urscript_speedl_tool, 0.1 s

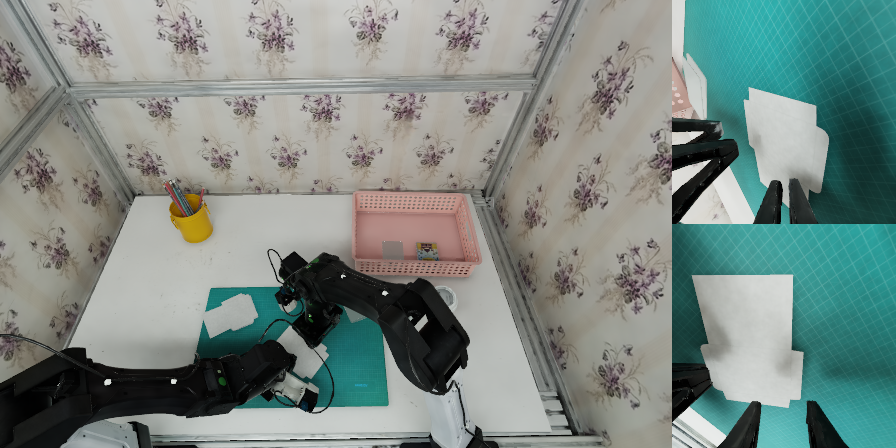R -50 835 358, -9 99 -11, 60 14 79, 30. L -106 845 311, 41 74 54, -45 67 -58, 3. Camera 881, 0 76 64, 100 0 0

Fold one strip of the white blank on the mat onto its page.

speedl(in_tool([0.020, 0.003, 0.034, 0.00, 0.00, 0.00]), a=5) # right
rq_move(168) # right
speedl(in_tool([0.006, 0.007, 0.023, 0.02, 0.01, -0.03]), a=5) # left
rq_move(247) # left
